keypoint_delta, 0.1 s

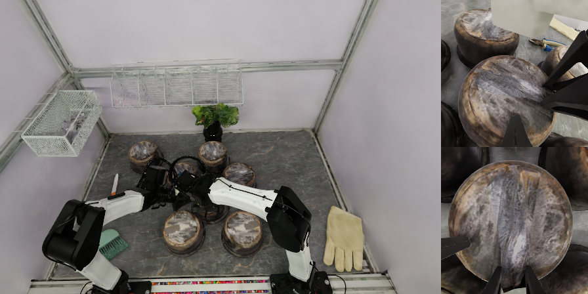R -61 794 395, 2 95 32, 100 -2 2, 26. L -115 797 428, 86 48 15, 30 -25 -92, 0. Camera 893, -2 76 65, 100 2 0

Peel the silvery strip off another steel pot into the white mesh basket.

R500517500512502492498501493 L496518494490518499488520498
